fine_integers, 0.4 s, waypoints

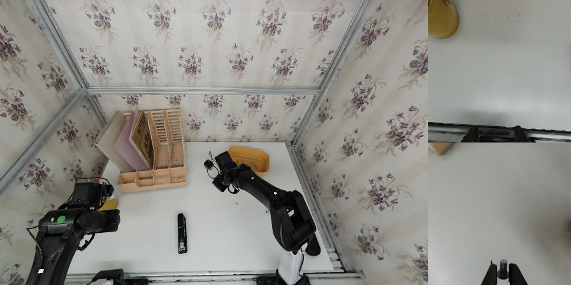R 404 -72 102, 40 24 -89, 74 -66 15, 9. L 181 314 211, 33 3 -94, 7 -100 -1, 28. Camera -63 -26 883, 68 -3 -73, -2 -100 2
40430,-7190,10216,-27152,-12790,-7342,930,18104,31436,21069,-30746,-1098,-5275,2798

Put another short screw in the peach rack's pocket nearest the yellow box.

40384,6202,14171,-25733,-5467,-10858,506,18088,31434,21059,-30751,-1107,-5267,2758
